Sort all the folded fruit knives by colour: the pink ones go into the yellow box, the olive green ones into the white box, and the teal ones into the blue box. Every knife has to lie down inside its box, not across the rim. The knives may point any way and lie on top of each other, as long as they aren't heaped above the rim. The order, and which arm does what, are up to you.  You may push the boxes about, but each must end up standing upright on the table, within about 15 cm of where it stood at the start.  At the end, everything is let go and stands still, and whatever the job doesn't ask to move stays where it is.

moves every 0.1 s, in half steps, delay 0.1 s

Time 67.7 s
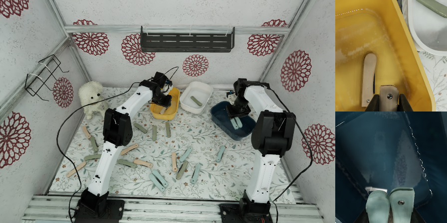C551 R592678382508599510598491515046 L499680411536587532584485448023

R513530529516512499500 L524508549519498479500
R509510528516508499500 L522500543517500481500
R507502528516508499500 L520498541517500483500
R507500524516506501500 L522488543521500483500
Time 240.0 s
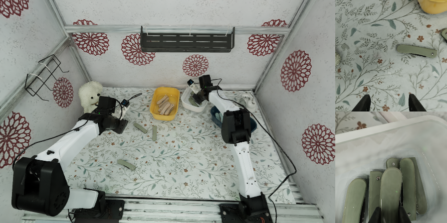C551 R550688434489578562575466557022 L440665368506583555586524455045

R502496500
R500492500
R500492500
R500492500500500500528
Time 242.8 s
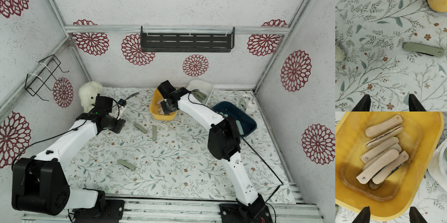C551 R504670395493585552594488531048 L436665368504583556587524457045

R447500442496526508500 L490500500500494500500
R449520444494526506500 L490500500500494500500
R451536444492526504500 L490500500500494498500
R454552448492526502500 L490500500500492498500
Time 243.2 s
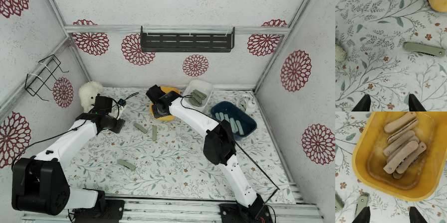C551 R493668386492585553597495523048 L436665368504583556587524458045

R458568452490526500500 L490500500500492498500
R466582457490526500500 L490500500500494498500
R470588463492526500500 L490500500500494498500
R483588475494524500500 L488500501500494498500
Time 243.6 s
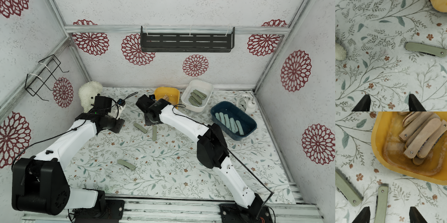C551 R484676378494586550599499515048 L435665369503583556588524459045

R491588484496522500500 L492498500
R498582490496518498500 L492500500
R500562496498514498500 L494500500
R500552498500510496500 L494500500
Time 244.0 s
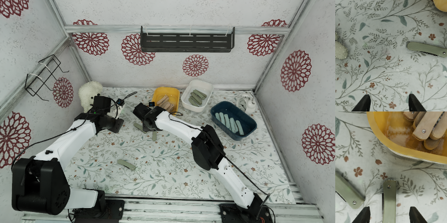C551 R482685375496588548600501507048 L434665369503583556589524460045

R502550498502506496500 L494498500
R502552496500504494500 L494498500
R504552494500504492500 L496500500
R502542498500504494500 L498500500
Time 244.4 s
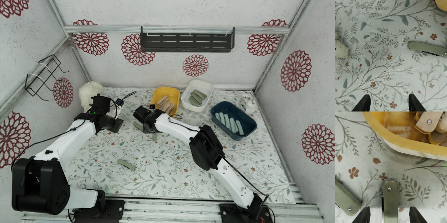C551 R482689375496588548600502505048 L433665369503583556589524461045

R504544496500504494500 L498498500
R506550494500504492500
R508552492498502492500
R506544494498502492500
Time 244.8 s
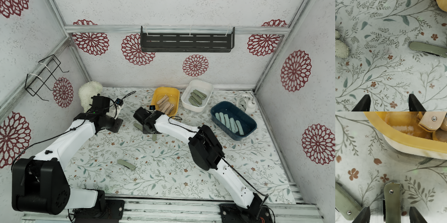C551 R481691375495587549600503504048 L433665369502583556589523461045

R506536494500502492500
R506532494500502492500
R506530494498502492500
R508530494498502490500
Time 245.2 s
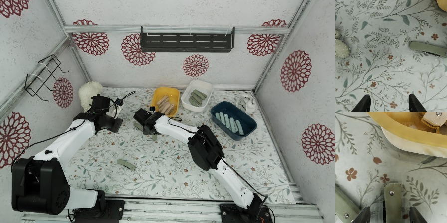C551 R481693375495587549600503504048 L433665369502583556589523462045

R508528494498502490500
R508524494498502492500
R506510496
R504506498
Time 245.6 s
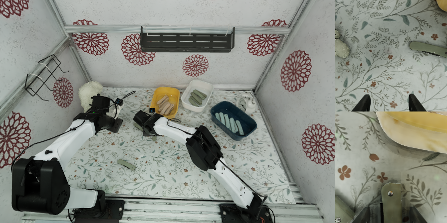C551 R481696374498587549600501504048 L433665369502583556589523462045

R504506498
R506506498
R504506498
R504506498
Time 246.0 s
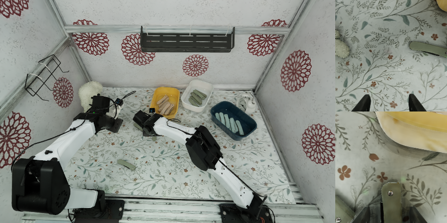C551 R481696374498587549600500503048 L433665369502583556589523462045

R504506498
R504504498
R504504498
R504504498
R504504498
R504504500
R504504500
R502504500
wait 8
R500502498500500500460
R500502498500500500460
R502502498500500498472
R504502498500500498479
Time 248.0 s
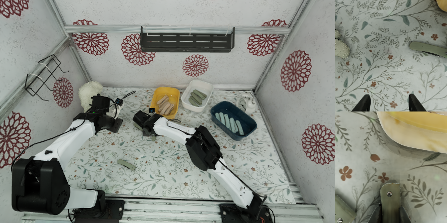C551 R481696374498587549600501503022 L433665369502583556589523462045

R504486496500500500479
R504470494500500500479
R508442492500496500490
R512416489500492500490
R516392493502488502490
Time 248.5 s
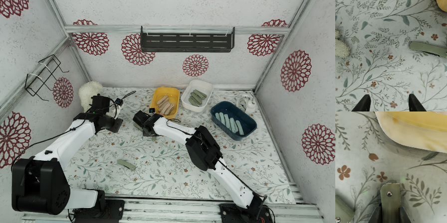C551 R482696374499588548600499504022 L433665369502583556589523462045

R516366499504484508490
R517350517509482516490
R522340533513482519490
R532352547515482519490
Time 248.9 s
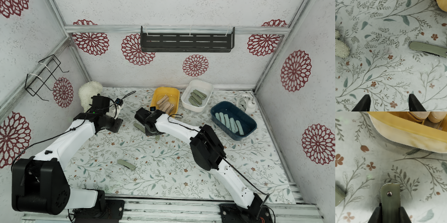C551 R486691372502590544599493509022 L433665369502583556589523462045

R536368548513480519490
R538386550513478517490
R538392552515476517490
R537394556517476519490
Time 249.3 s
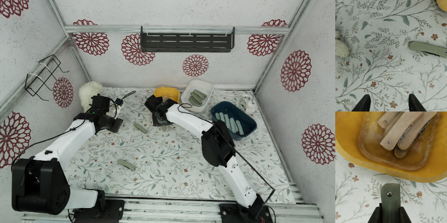C551 R496680380498590544599495516022 L433665369502583556589523462045

R531390561519476521490
R531390571523476523490
R533392573523476523490
R529390573525474523490
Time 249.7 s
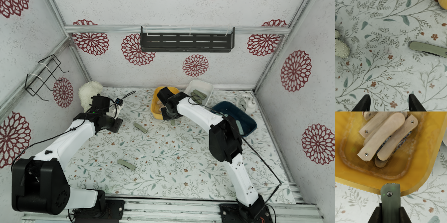C551 R506678386494591542598496522022 L433665369502583556589523462045

R527386573527474523490
R525384575529474525490
R525388577531474525490
R528396579531474523490
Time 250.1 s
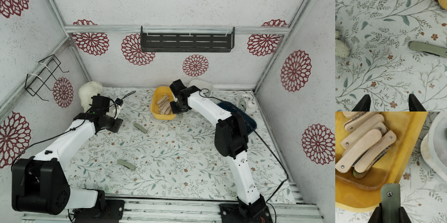C551 R516676395489591541596499529022 L433665369502583556589523462045

R528404579531474521490
R526412583531474519490
R528432581527474517490
R530452579525474515490
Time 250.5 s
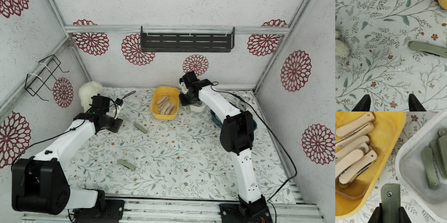C551 R527670406481587545593502536022 L433665369502583556589523462045

R533458573523474513490
R533460571523474513490
R531460571525472513490
R527472565525472513490
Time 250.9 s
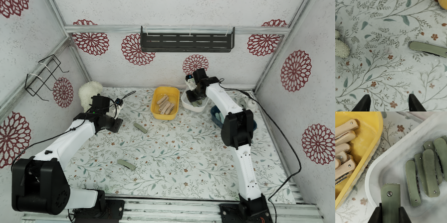C551 R535673415477586546591502542022 L433665369502583556589523462045

R523484559525474513490
R512494548525476513490
R500488546529476513490
R490480542529478513490
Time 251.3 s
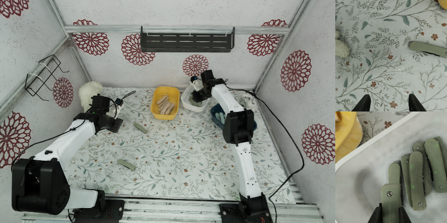C551 R544682422471585544587504550022 L433665369502583556589523462045

R482460541529482513490
R482458539529486513490
R483462533527488513490
R485466529525488511490
